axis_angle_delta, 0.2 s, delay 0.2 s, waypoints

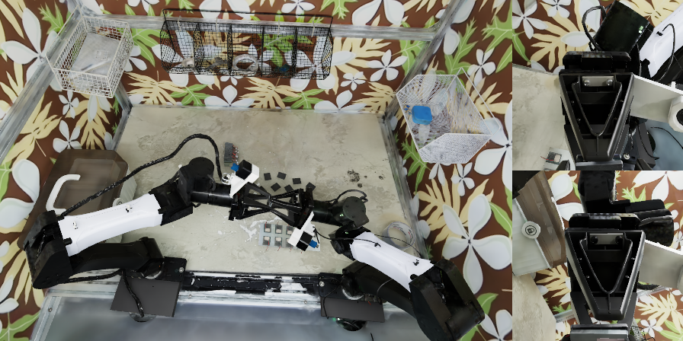R 136 -42 273, 0 99 17, 26 -16 95, 28. L 134 -23 282, 1 -98 -18, -96 -6 26, 36. Camera -169 -16 926, 52 3 -85, 9 -100 2

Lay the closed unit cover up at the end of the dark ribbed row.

right position: 0.0 0.0 0.0; rotation: -0.96 -0.26 0.06 0.3; gripper: 1.5
left position: -0.1 0.1 -0.4; rotation: 0.56 0.66 -0.50 0.6; gripper: 3.7
